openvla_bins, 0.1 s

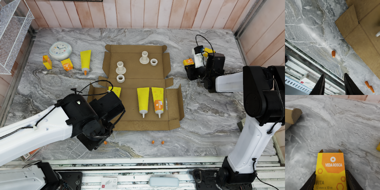R 239 -142 855, -26 -43 86, 95 -25 16, 46. L -144 151 606, -2 45 89, 66 -67 35, 33. Camera 702, 3 -45 -89

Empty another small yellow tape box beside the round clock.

128 128 128 128 128 128 124 128 128 128 128 128 128 93
